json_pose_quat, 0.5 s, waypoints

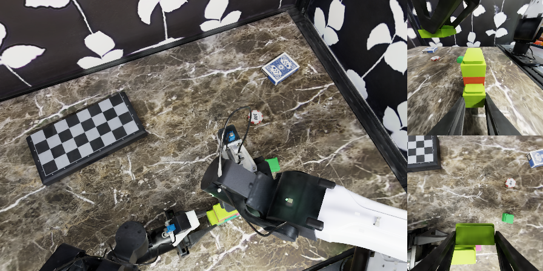R 276 -122 142, 54 0 -84, 1 -100 1, 62. L 220 -43 43, 4 -99 -16, -100 -4 2, 31. Camera 137 -8 759, 37 -13 -92, -36 -93 -1
{"right": {"position": [0.276, -0.122, 0.142], "rotation": [0.004, 0.960, 0.008, 0.280], "gripper": 0.062}, "left": {"position": [0.220, -0.043, 0.043], "rotation": [0.454, 0.553, -0.522, 0.465], "gripper": 0.031}}

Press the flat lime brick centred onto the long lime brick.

{"right": {"position": [0.232, -0.104, 0.143], "rotation": [-0.001, 0.956, 0.015, 0.293], "gripper": 0.052}, "left": {"rotation": [0.454, 0.553, -0.521, 0.464], "gripper": 0.022}}
